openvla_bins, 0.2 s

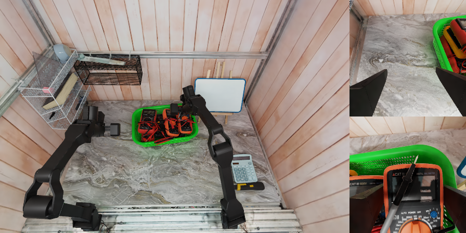R 47 -27 1038, -26 15 95, 97 4 26, 76. L -353 65 876, -2 3 100, 100 0 2, 85. Camera 907, 0 -63 -78

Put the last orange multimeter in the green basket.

128 126 127 131 128 130 121 128 128 128 128 128 128 254
